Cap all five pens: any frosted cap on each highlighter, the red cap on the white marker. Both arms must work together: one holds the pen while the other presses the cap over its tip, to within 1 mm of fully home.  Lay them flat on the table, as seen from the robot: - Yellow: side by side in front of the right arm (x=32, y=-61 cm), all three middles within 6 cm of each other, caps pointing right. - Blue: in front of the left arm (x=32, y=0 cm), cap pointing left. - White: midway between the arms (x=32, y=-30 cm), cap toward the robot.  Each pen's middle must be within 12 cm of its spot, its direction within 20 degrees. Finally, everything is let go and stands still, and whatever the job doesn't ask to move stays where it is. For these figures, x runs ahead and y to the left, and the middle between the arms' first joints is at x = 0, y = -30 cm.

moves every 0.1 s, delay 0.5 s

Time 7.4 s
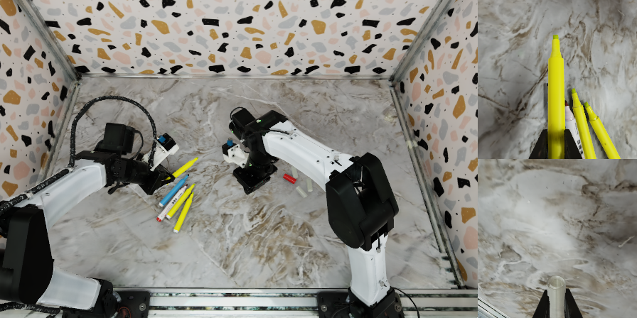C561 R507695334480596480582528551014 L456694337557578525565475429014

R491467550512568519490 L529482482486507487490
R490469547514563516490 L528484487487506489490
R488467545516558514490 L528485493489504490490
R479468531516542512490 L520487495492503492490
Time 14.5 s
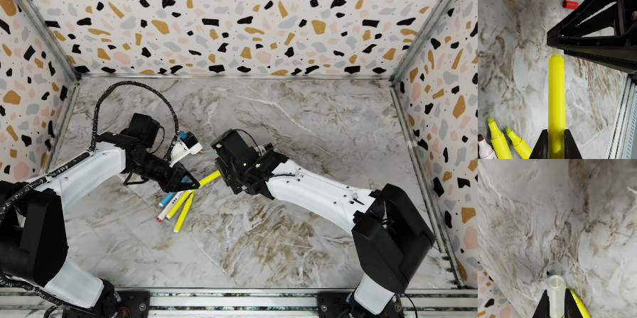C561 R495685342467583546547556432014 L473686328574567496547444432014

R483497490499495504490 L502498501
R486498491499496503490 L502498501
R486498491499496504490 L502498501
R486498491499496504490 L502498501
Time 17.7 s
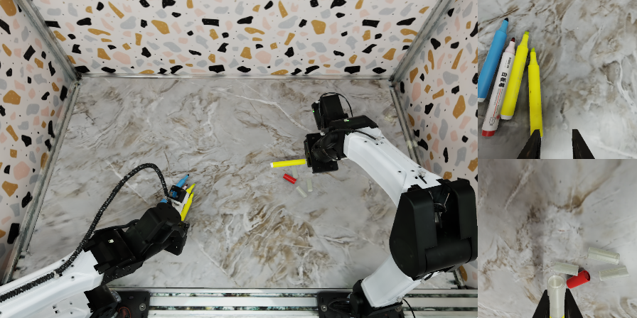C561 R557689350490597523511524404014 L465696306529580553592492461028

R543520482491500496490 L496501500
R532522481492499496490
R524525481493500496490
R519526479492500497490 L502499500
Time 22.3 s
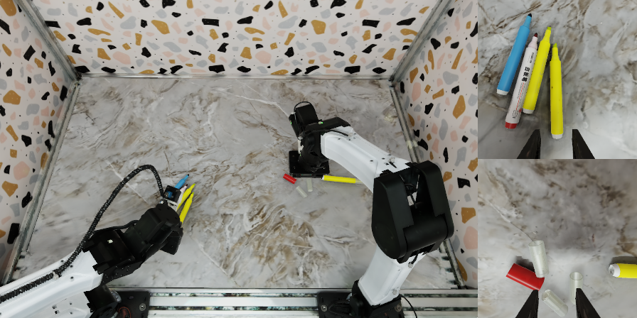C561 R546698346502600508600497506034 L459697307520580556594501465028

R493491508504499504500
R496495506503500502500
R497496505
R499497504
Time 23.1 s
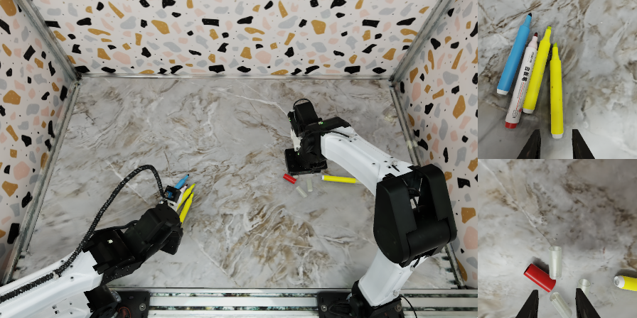C561 R544696349498599514599501512034 L459697307520581556594501465028

hold
hold
R499509504500500500494 L502509505
R499515508500500500494 L503516509
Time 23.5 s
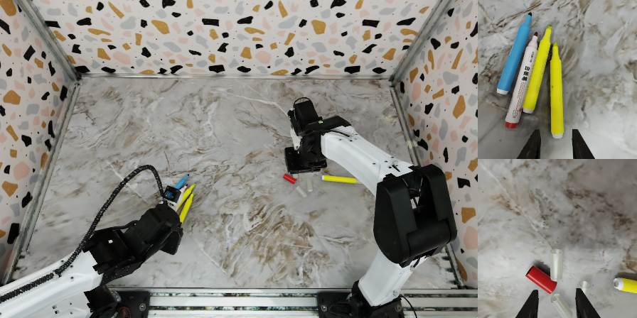C561 R543695350497599515599501512034 L459697307520581556594501465028

R499517508 L504517508
R500522506 L505515507
R501525504 L508509508503500497500
R501525502497500499500 L507508507502500498500
R502524499496500499500 L505507505
R503524497496500499500 L504506504
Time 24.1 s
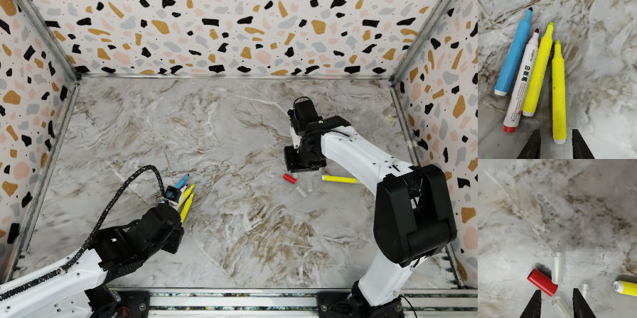C561 R543695351496598518599501512029 L458702307517582554594503466028

R503525495495500498500 L503507503
R504526494495500498500 L502507502
R504528492494499498500 L503504502
R504529492494499498500 L503500503
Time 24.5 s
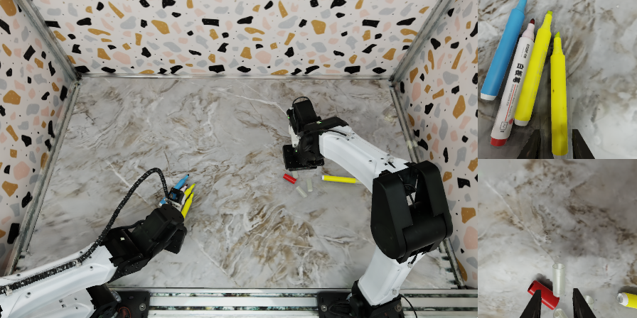C561 R542697353496598519599502512029 L460706309518582555594502466028

R504529492494499498500 L502499502
R504526491494500498500 L502500501
R505524491495500498500
R504522491495500498500
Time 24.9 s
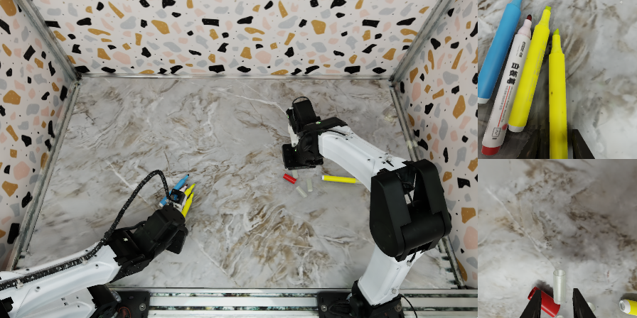C561 R542698354495598520599502512029 L460708309519581555594502466028

R504521491495500498500
R504520491494500498500
R504520491494500498500
R504518492495500498500
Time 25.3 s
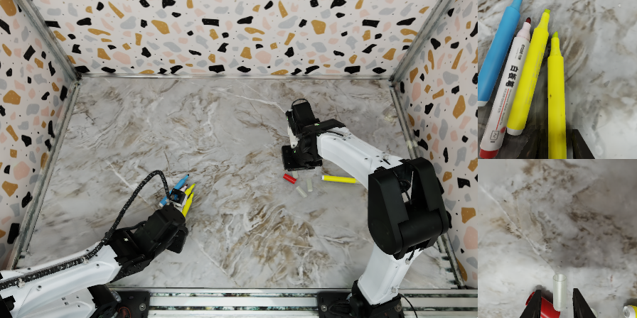C561 R542700355496598520599502512029 L460708309519581556594501466028

R504512494496500499500
R502505498
hold
hold
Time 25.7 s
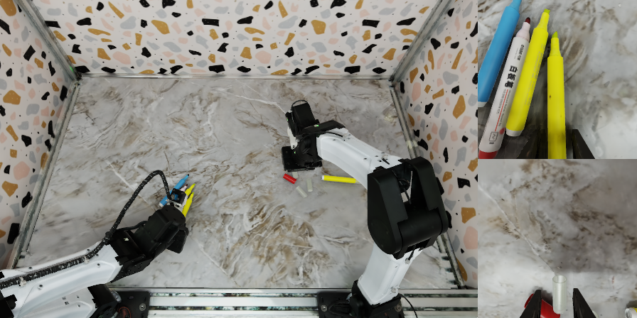C561 R542702354496598519599502512029 L460708309519581556594501466028

hold
hold
R499499500500499500471 L500499501500500500472
R499499500500499500471 L500499501500500500472
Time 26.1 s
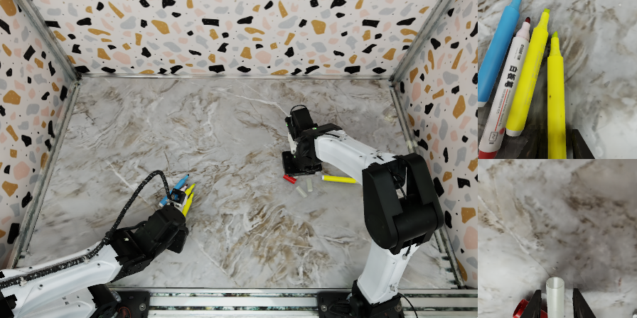C561 R543705352497599515599501512029 L460708309519581556594501466028

R500499500500500500487 L500499501500500500487
R499499500500500500487 L500499500500500500487
R500499500500500500486 L500499500500500500487
R500497500 L500497500
R500495500 L500494500
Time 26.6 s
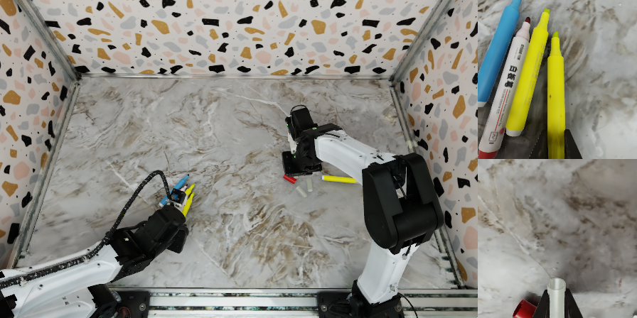C561 R543705352497599515599501512014 L460708309519581556594501466014

R499485500501498499490 L501484503500503498490
R497475500501496498490 L502473505499505497490
R491468501503484495490 L507465517496517489490
R485464502504473491490 L511464524492528484490
R478466499508458487490 L515470530486543479490
R474468498510449484490 L526473528482556476490
R474471498514443483490 L534472525478562473490
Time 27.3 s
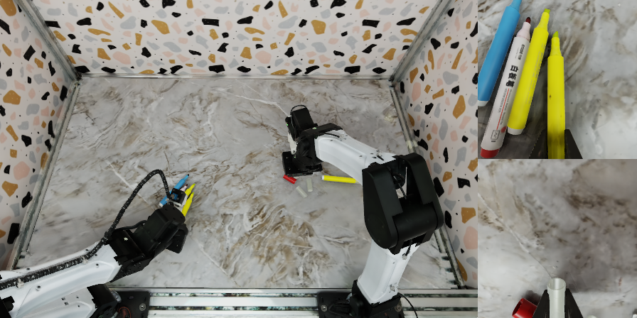C561 R543704352497599514599501513014 L460705310520581555594500466014

R474470502517441484490 L537469518476564471490
R473468505521440487490 L536469506479554474490
R473470505523439490490 L533474491479543479490
R471472505525438493490 L521480473482527485490
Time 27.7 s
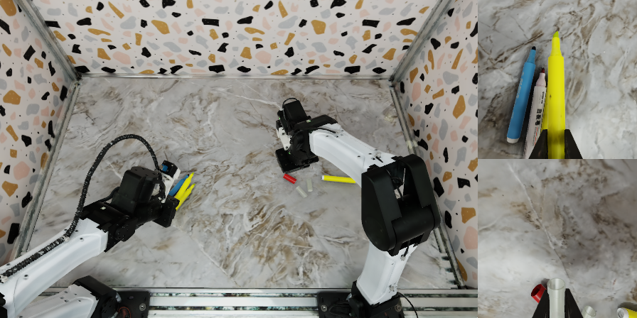C561 R536698352500599517589492545014 L459696326543582538584481449014

R468472507526438496490 L513483469486516490490
R462471507526440500490 L507487469489508492490
R456470505526442504490 L506489477491505494490
R449472499521454505490 L506490483493503494490
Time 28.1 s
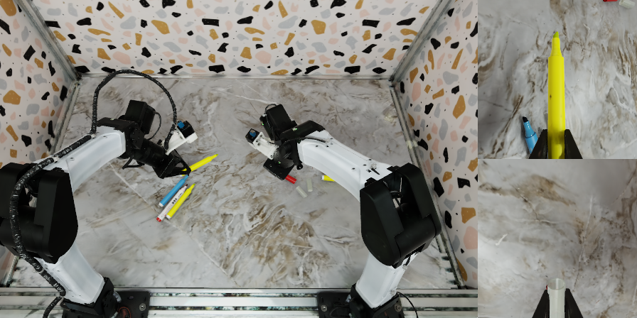C561 R526693350498595530547475584014 L467691343566575495543457420014

R445475493517465506490 L506491486494502495490
R446478489512478506490 L506492489495501496490
R452481489508488505490 L504494492496500497490
R468484496506495504490 L502496496
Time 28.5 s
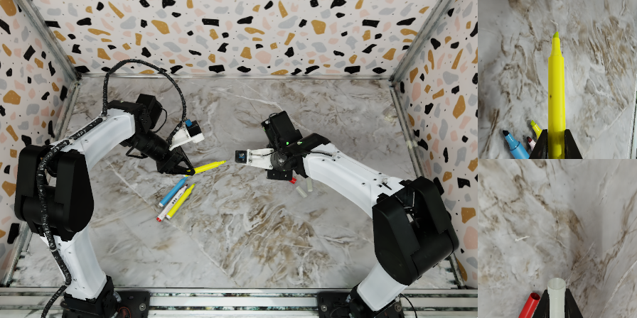C561 R520690349480589541494457590014 L469689339568571482531450419014

R481485503505499504490 L500498498
R491489507504502503490
R495491507503502503490
R495491507503502503490
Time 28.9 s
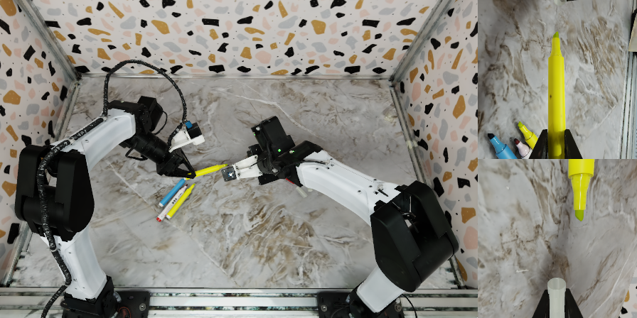C561 R506688344466585541470449580014 L470687336570567477528445421014

R495490507503502503490
R495491506503502503490
R496493505503502502490
R498496503
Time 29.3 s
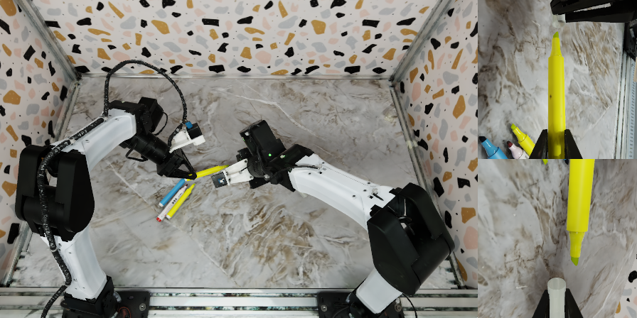C561 R502686343464583541467447578014 L471686335571566477527443422014

R500498501
hold
hold
hold
hold
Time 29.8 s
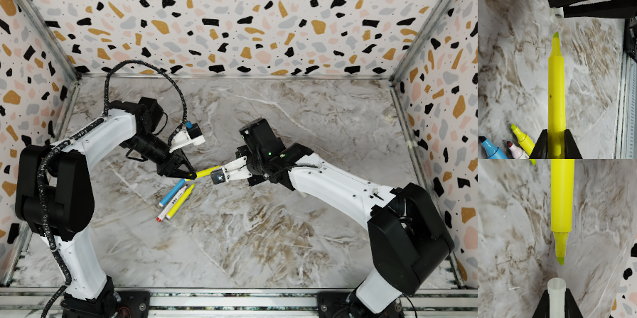C561 R501684345463582544470444578014 L471686335571566477527443422014

hold
R498500498
R496501497
R493501496
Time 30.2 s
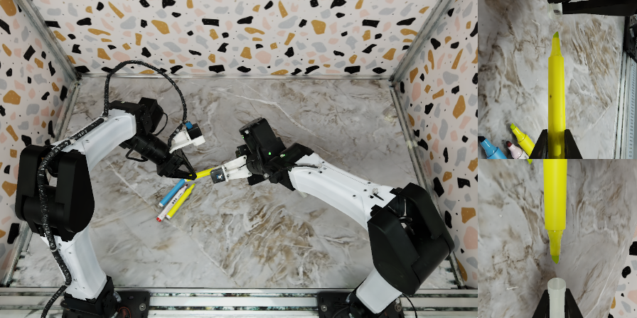C561 R501684345463581545471444577014 L471687335571566476527443422014

R490501495
R489501495
R489501496
R491501498
R491502498
R489503496
R489502496
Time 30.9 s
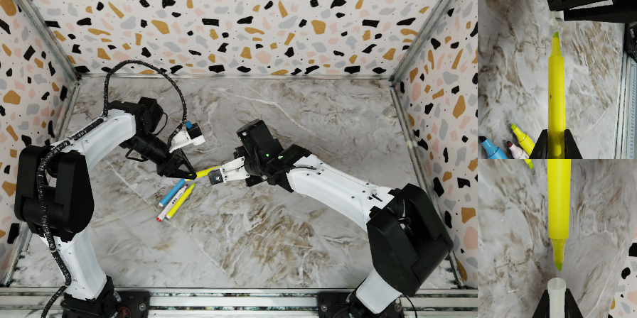C561 R499684344463581545471444577014 L471686335571566477527443422014

R491502496
R494502497
R495502498
R495502498
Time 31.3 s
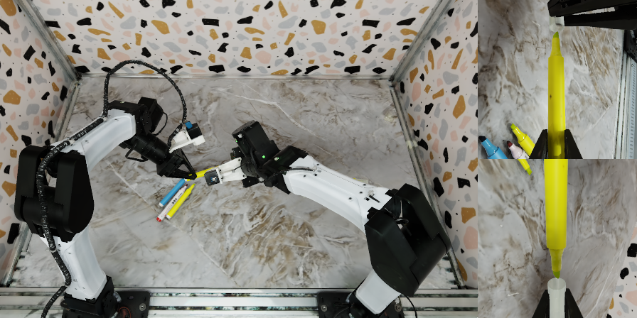C561 R497684344464581546471443577014 L471686335571566477527444422014

R495502498
R496502498
R498501498
R499501498
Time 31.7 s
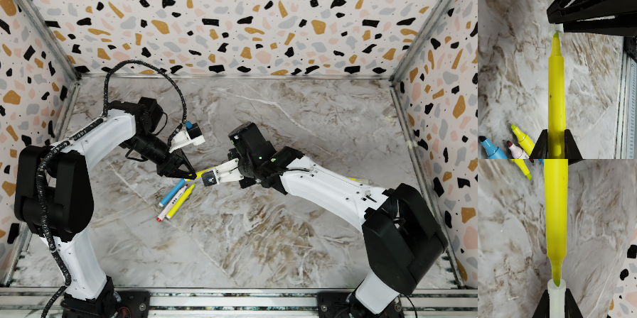C561 R496684343464581546471443577014 L471686335571566477527444422014

hold
hold
hold
hold
hold
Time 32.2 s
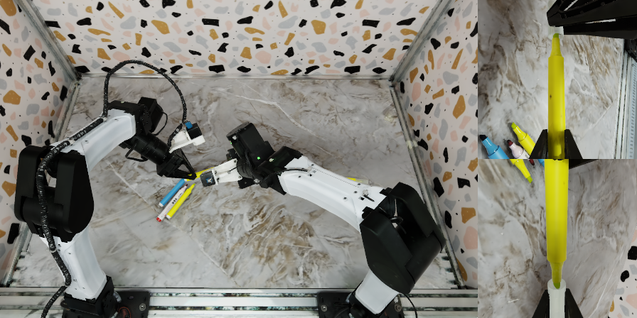C561 R495684343464581546471443577014 L470686335571567477528444422014

hold
R493500496
R486500494
R482500493
R485500494
R486500494 L502499501
R488499494 L503499501
R490499495 L503499501
R489499494 L503499501
R486499494 L503499502
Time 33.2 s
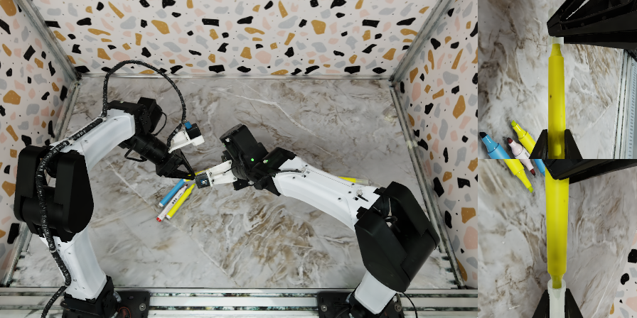C561 R492685342464582546471444578014 L470687335571567477529443423014

R484499493500497502490 L503499501
R482499493500497502490 L503499501
R483499493500496502490 L503499501
R483498493500496503490 L503498501
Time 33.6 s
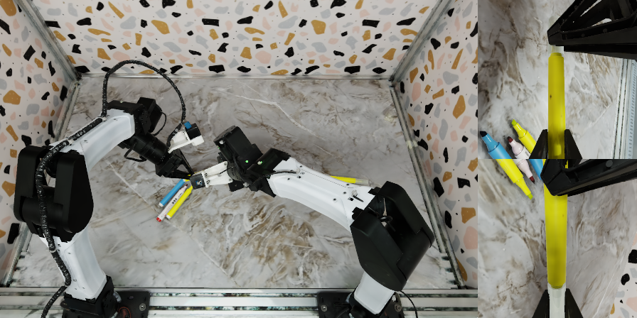C561 R490685342466582546472444578014 L470687335570567477528443423014

R483498493501495503490 L504498500
R483498493501495503490 L504498500
R483498493501495503490 L503498500
R483498492501495503490 L503498500
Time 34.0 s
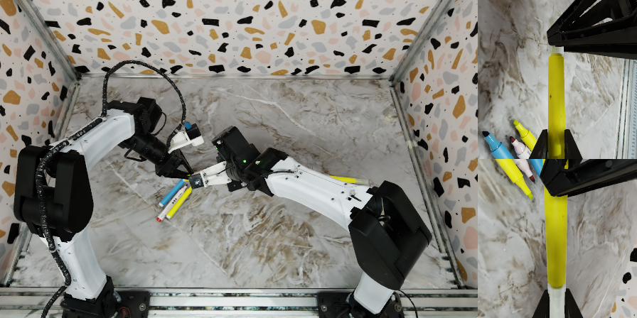C561 R490685342467583546472445579014 L469687336570568477528445421014

R484498493501495503490 L503498500
R486498494500496503490 L503498500
R486498494500496503490 L503498500
R486498494500496503490 L503498500
R487498494500495504490 L503498500
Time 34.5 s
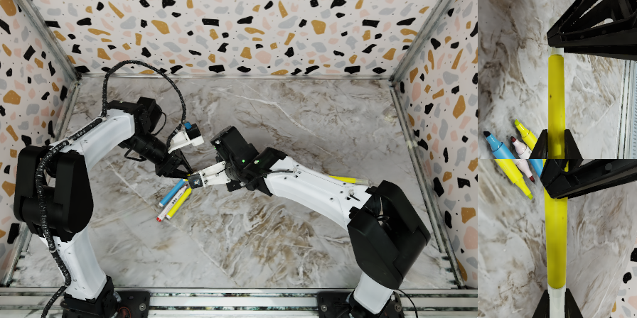C561 R489685341468583546472445579014 L469687335570568477528445421014

R487498494500495504490 L503498500
R487498494500495504490 L504498500
R487498494500496504490 L504498500
R487498494500496504490 L503498500
R487498494500495504490 L503498500
R487498494500495504490 L503498500
R495498497500495504490 L502497500499500499515
R504498500500495504490 L501496501499500498515
R510499502500496504490 L493492501501498499514
R527502509 L479491500503496502500
R551501516500504497490 L463500488510487508500
R569497523499507496490 L452507475517478513500
R586495524496511495490 L445519461525468520500
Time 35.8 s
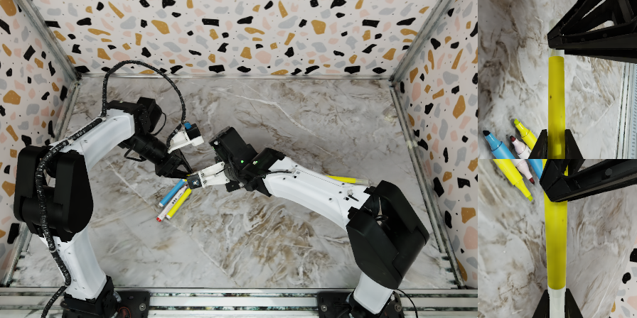C561 R487685341465582545471445578014 L470686335571567477527444422020

R595496520492513493490 L443529465531462527500
R601502512487515491490 L440538470532456533500
R601509503482514489490 L438540479532452536500
R601513496479514489490 L450527499523462529500
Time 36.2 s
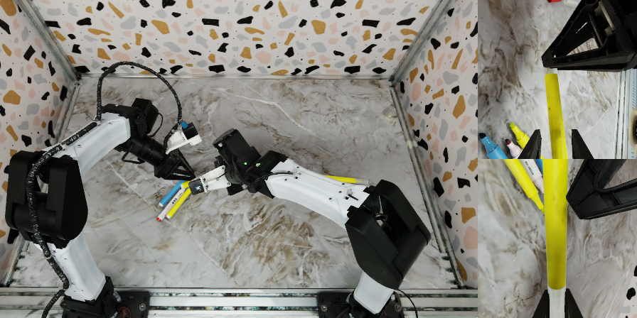C561 R492687340460583539468447579014 L467685329574566486532447422027

R600511494478513490490 L459514516515470520500
R598507495479513492490 L467505527508478514500
R597510493477513492490 L473506520504484511500
R596516488474512492490 L477506515504488510500
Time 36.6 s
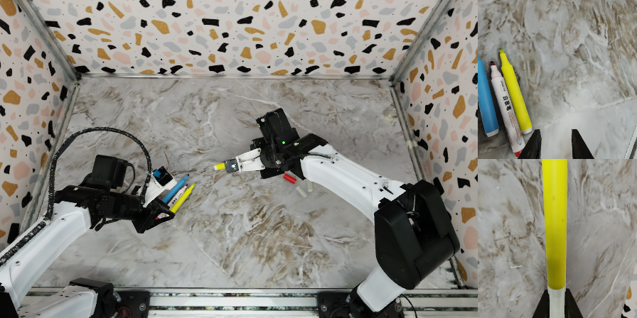C561 R517686350469587538479455587014 L454694307556578528564479426027

R595519484473512493490 L479505513504490509500
R590518481474510495490 L481504511504492508500
R585516479475509496490 L484504507502494507500
R573516478479505497490 L489504504501496506500
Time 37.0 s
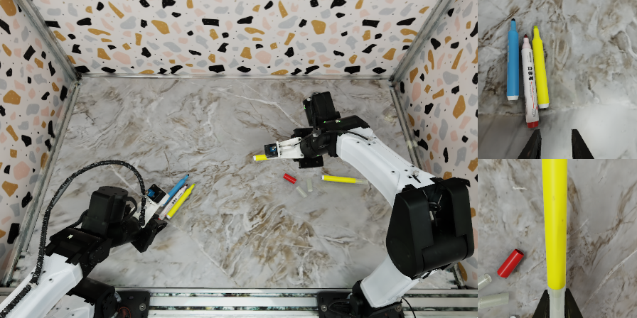C561 R544686355478593528492469595014 L450696307543579543577493437027

R563517476483503498490 L493503502500498504500
R548520473486501498490 L497502500
R539522474488500499490
R528523476490500499490
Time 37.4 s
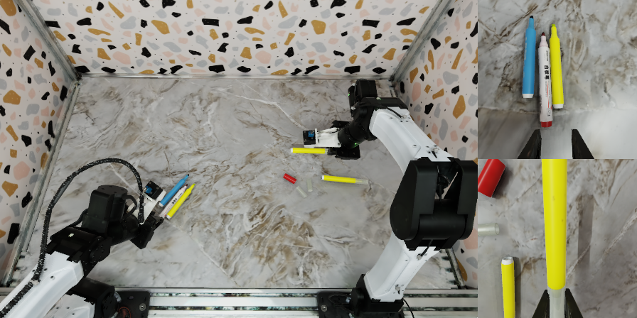C561 R570690359484598514504487599014 L447697310536579548582498442027

R521524478491500498490
R517522478492501498490
R515522476491501499490
R514522474490502499490
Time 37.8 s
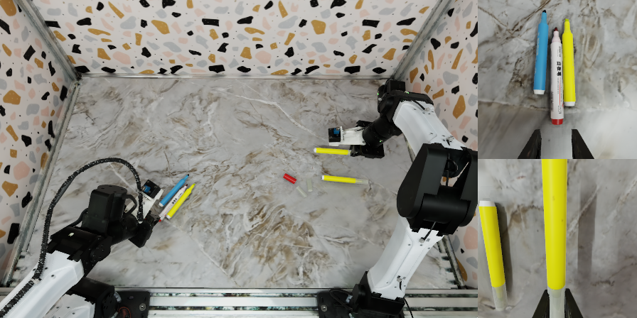C561 R584696360484598508506493600014 L445697311532581550583501444027

R514521474490502499490
R514517474490502499490
R514513474490502499490
R514510474490503499490
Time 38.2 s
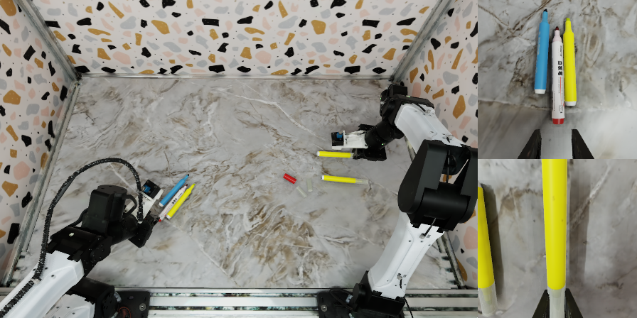C561 R586700360485598508504492600014 L445697311532581550583501444027

R514509473490503499490
R514509473490503499490
R514509472490503499490
R512507475491502499490
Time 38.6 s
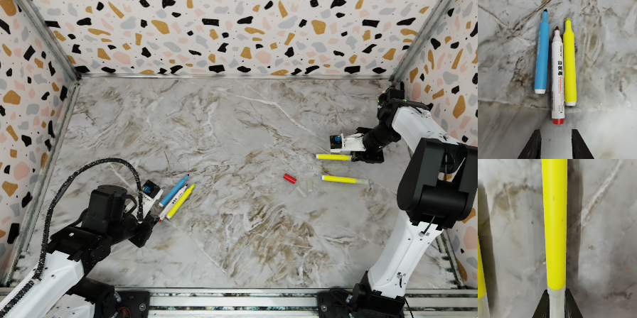C561 R586703361485598508504492600014 L445697311532581550583501444027

R508504481493501498490
R504501489495500498490
R502500492497500499490
R502500492497500499490
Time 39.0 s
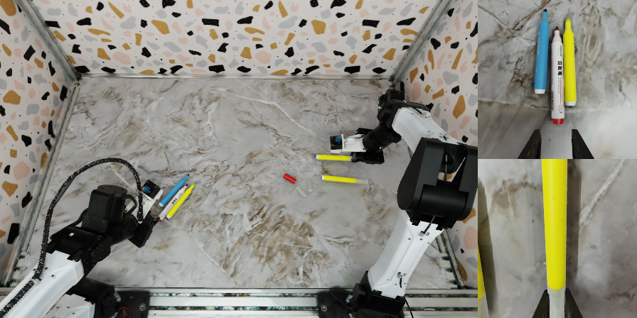C561 R587705359484599506505495600014 L445697311532581550583501444027

R501500493497500499490
R501500494
R500500496
R500500497
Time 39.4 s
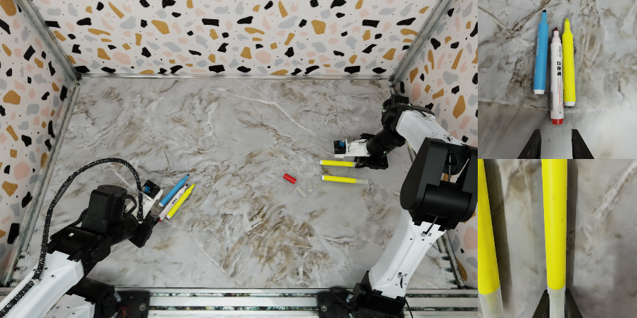C561 R589705356485599503506498600014 L445697311533580550583501444027

R500500498
hold
hold
hold
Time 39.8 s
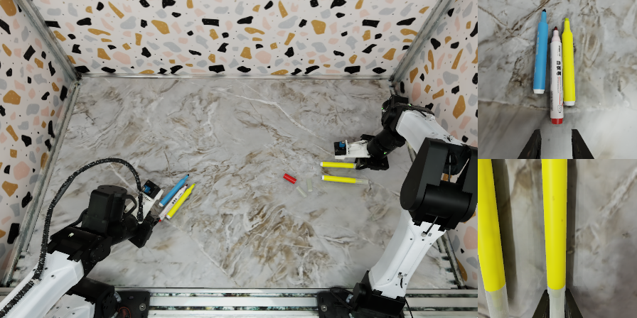C561 R589705355485599501506500600014 L445697311533581549583501444027

hold
hold
hold
hold
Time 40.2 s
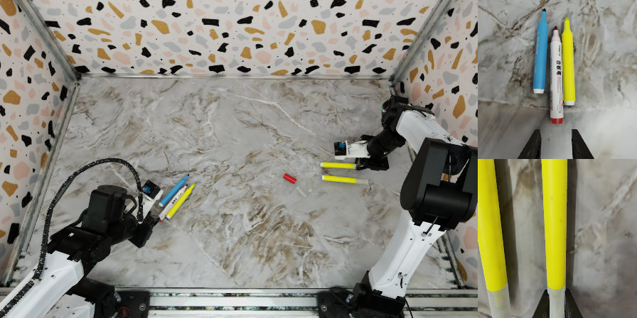C561 R589705354485599501506500600014 L445697311533581549583500444027

hold
hold
hold
hold
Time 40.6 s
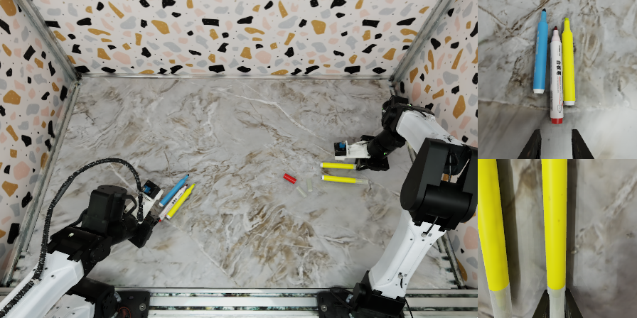C561 R589705354485599500506501600014 L445697311533581549583500444027

hold
R500500501500500500521
R500499501500500500521
R500495501500500500518
R500488507
R494479508504502501500
R488469509505504502500
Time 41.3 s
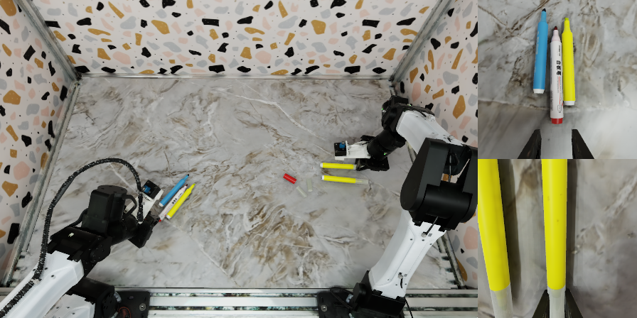C561 R589706354486599500506501600016 L445697311533581549583500444027

R468466506507509504500
R450465504508514505500
R430472499509518508500
R420480498509521511500
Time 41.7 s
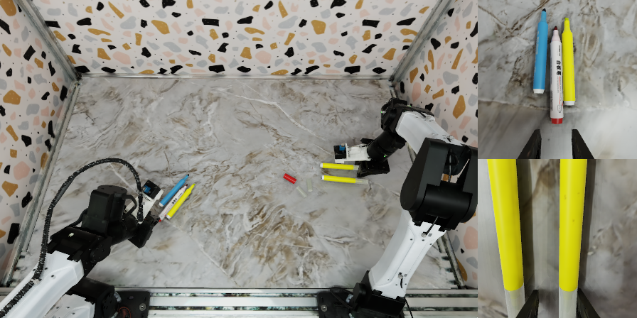C561 R589706350485599494506507600034 L445697311533581549583500444027

R418485500510525512500
R419485504512527512500
R418484507513528513500
R416482508514529514500
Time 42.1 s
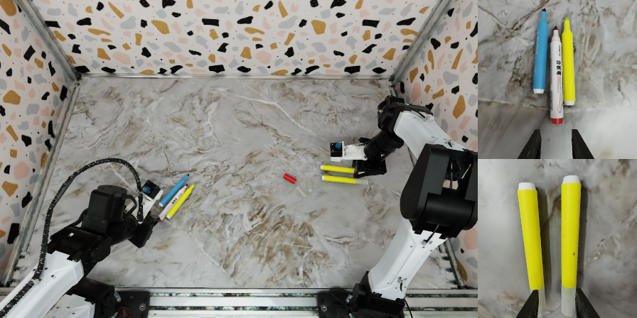C561 R579699346485599496515507599034 L445697311533581549583501444027

R440483515513523513500
R463484521511516511500
R482484526510511509500
R488485524510507508500
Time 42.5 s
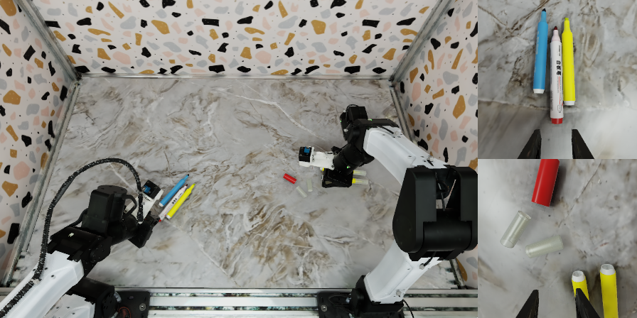C561 R558698339481598500531507595034 L445697311533581549583501444027

R488486521509503507500
R489486520509502507500
R490487517508500506500
R491488514507500505500
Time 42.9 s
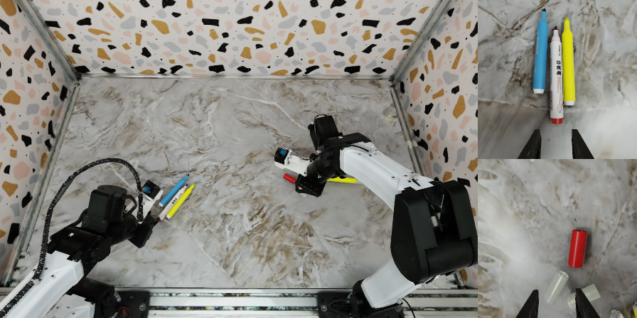C561 R543698337477597507547505588034 L445697311533581549583501444027

R494490510505499503500
R496493507503499502500
R498496504
R499499502
